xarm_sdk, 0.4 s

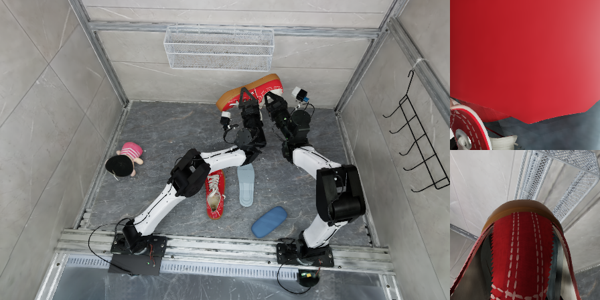R 482 -141 336, 83 51 22, 37 -22 -90, 14. L 487 -64 320, 89 28 37, -42 16 89, 86. Camera -174 -27 938, 56 3 -83, 6 -100 0
right.set_servo_cartesian([481.9, -141.1, 336.5, -76.2, -22.0, -64.0])
right.set_gripper_position(127)
left.set_servo_cartesian([487.3, -63.8, 319.8, 67.7, 15.2, 101.6])
left.set_gripper_position(777)

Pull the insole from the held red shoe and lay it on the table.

right.set_servo_cartesian([481.6, -136.9, 340.3, -74.6, -22.2, -64.0])
right.set_gripper_position(78)
left.set_servo_cartesian([485.1, -64.8, 322.0, 67.2, 15.7, 100.6])
left.set_gripper_position(409)
